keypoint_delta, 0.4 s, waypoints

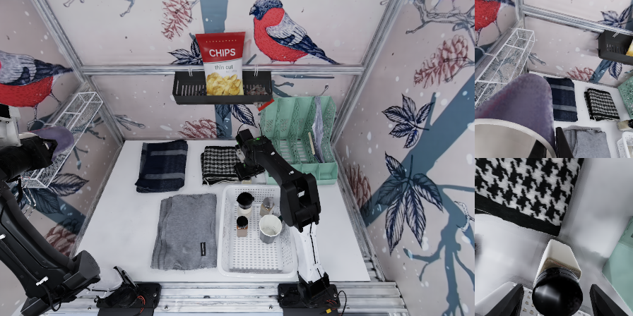R 42 791 553, -9 98 19, 91 0 41, 62. L -468 408 380, -2 46 89, 98 -17 11, 7. Camera 896, 0 77 63, 100 0 0

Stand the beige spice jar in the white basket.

R499506502512499509487499497 L564510488493515492506512493
